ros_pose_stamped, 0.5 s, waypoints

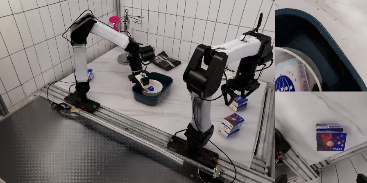R 181 -390 196, 0 0 -100, 87 -50 0, 88. L 199 53 65, -8 -32 -95, -79 60 -14, 4. Camera -589 -391 718, 69 41 -59, 52 -86 1
right_pose: {position: {x: 0.1808, y: -0.3904, z: 0.1963}, orientation: {x: 0.865, y: 0.502, z: -0.001, w: 0.001}}
right_gripper: {position: 0.0883}
left_pose: {position: {x: 0.1994, y: 0.0527, z: 0.0653}, orientation: {x: 0.426, y: -0.889, z: 0.128, w: 0.105}}
left_gripper: {position: 0.0044}

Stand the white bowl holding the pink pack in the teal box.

right_pose: {position: {x: 0.1807, y: -0.3904, z: 0.1964}, orientation: {x: 0.865, y: 0.502, z: -0.001, w: 0.001}}
right_gripper: {position: 0.0893}
left_pose: {position: {x: 0.1885, y: 0.0457, z: 0.0627}, orientation: {x: 0.419, y: -0.888, z: 0.130, w: 0.140}}
left_gripper: {position: 0.0000}
